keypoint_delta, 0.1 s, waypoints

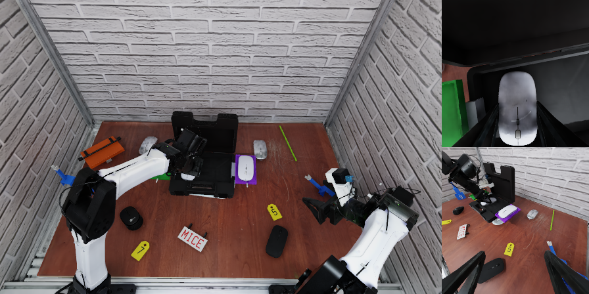R 291 638 355, -56 41 72, 79 1 61, 92. L -103 780 540, 11 87 48, 97 1 -24, 56. Camera 881, 1 77 63, 100 -2 0

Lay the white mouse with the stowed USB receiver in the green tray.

R499500499497500498504500504 L500485500494500502506500498
